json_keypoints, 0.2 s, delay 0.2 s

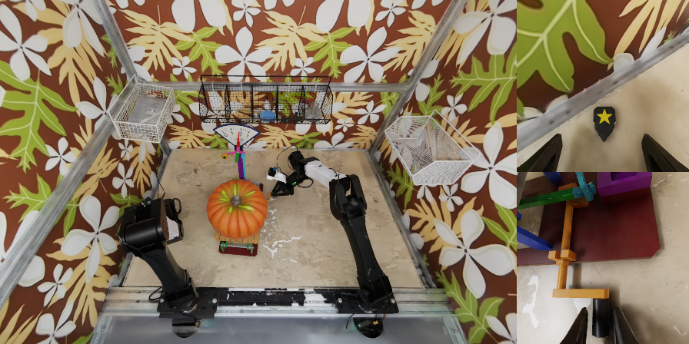R 448 -15 17, -13 67 -73, 96 -9 -25, 24. L 325 511 29, 51 70 -50, 81 -59 0, 75. Camera -118 66 881, 63 0 -78, 0 -100 0
{"right": {"points": [463.1, -95.7, 104.5, 426.7, -12.9, 22.6, 468.8, -16.9, 11.5]}, "left": {"points": [263.8, 426.7, 89.2, 363.6, 482.7, 29.6, 287.1, 538.5, 29.3]}}

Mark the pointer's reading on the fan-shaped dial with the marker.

{"right": {"points": [464.3, -105.5, 117.1, 428.9, -23.2, 34.4, 470.5, -27.3, 23.8]}, "left": {"points": [266.5, 430.6, 93.6, 349.4, 496.0, 30.0, 304.1, 529.0, 29.6]}}
